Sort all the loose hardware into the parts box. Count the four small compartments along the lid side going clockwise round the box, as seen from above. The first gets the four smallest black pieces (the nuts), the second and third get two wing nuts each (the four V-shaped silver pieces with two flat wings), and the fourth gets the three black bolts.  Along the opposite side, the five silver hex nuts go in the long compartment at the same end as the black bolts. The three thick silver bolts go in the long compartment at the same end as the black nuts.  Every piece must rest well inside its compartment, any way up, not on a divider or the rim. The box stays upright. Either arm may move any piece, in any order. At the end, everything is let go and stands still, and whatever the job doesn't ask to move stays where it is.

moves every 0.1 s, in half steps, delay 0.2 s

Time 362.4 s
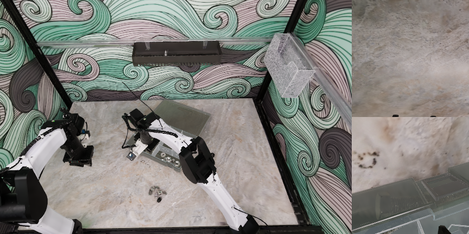C550 R459712379482597517420476555057 L402693346499600498600501504031

hold
R499460502506500507500
R497420503513500512500
R497396490509502510474
R499372476505504509474
R505390450500506504487
R514424424495508502500
R520462402490508498500
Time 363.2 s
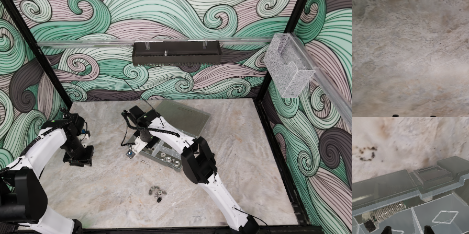C550 R459704379480596518421473555031 L402693346499600498600501504031

R515486398491508496500
R504494409494510500500
R503496417495512502500
R506490422497512503500
R506488422498512504500
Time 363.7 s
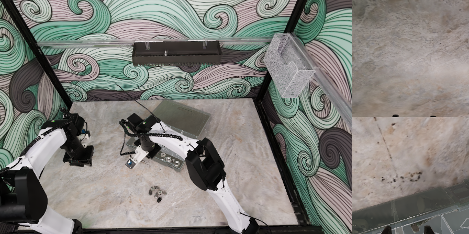C550 R464704362486599510422483560031 L402693346499600498600501504031

R506488421498512504500
R505490418497512501500
R503486445498510504500
R503486450499510502500
R506488453499510502500
